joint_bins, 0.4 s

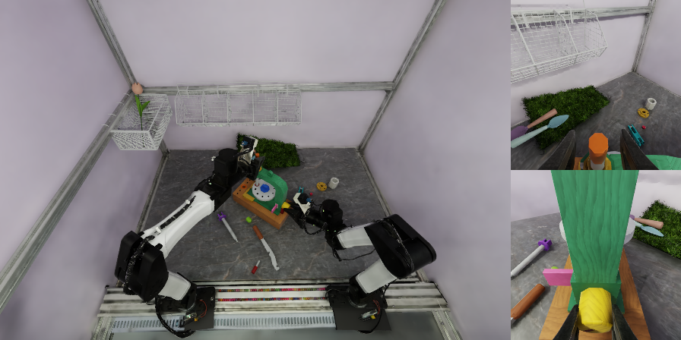R joints 23 91 20 54 -32 -9, 313 -85 109, 56 79 -25, 82 -58 -1, 28. L joints -35 84 70 1 5 1, 410 44 319, 78 -57 -24, -59 -81 1, 39. Camera -113 59 888, 63 -1 -78, -2 -100 0

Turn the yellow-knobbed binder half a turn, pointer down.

133 128 124 135 139 103 0 128 128 128 128 128 128 113
